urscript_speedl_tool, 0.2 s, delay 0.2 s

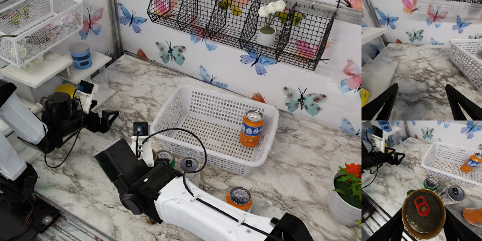R -81 624 505, -1 59 81, 100 -1 2, 66. L -243 723 823, 56 26 79, 82 -4 -57, 93. Camera 823, 0 69 73, 100 0 0

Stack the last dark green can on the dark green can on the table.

speedl(in_tool([0.000, 0.000, 0.000, 0.00, 0.00, 0.00]), a=5) # right
rq_move(114) # right
speedl(in_tool([0.000, 0.000, 0.000, 0.00, 0.00, 0.00]), a=5) # left
rq_move(0) # left
